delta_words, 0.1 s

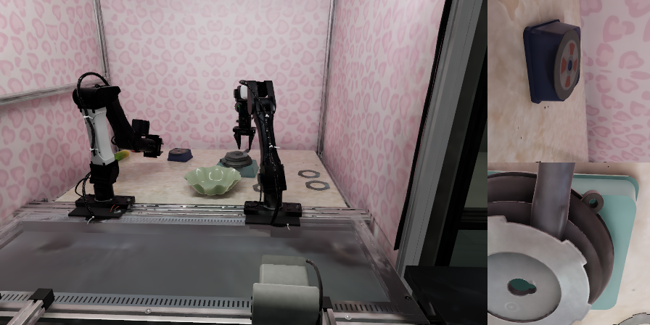R 4 410 1393, -1 100 -3, 99 1 -15, 42. L -386 423 1421, 27 36 89, 10 -93 34, 33. Camera 536, 0 33 94, 100 0 0

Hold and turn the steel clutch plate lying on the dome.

R right 4 down 6 away 3 tipaway 1 ccw 1 tipleft 1 close 1 L close 1
